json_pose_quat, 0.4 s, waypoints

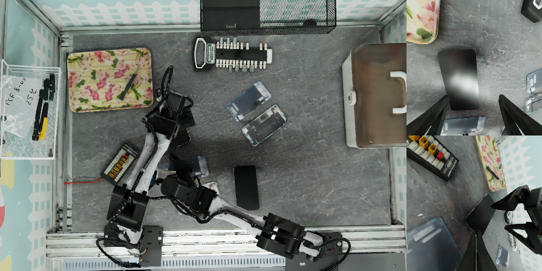R 272 178 78, 68 39 -62, 72 -20 67, 0. L 396 170 72, 21 -10 -97, 36 -92 17, 83. Camera 218 79 1457, 9 0 -100, 3 -100 0
{"right": {"position": [0.272, 0.178, 0.078], "rotation": [0.106, 0.646, 0.625, 0.425], "gripper": 0.000}, "left": {"position": [0.396, 0.170, 0.072], "rotation": [0.067, 0.975, 0.189, 0.093], "gripper": 0.083}}

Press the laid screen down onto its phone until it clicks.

{"right": {"position": [0.272, 0.178, 0.079], "rotation": [0.107, 0.647, 0.624, 0.425]}, "left": {"position": [0.406, 0.186, 0.076], "rotation": [0.263, 0.949, 0.164, 0.062], "gripper": 0.018}}
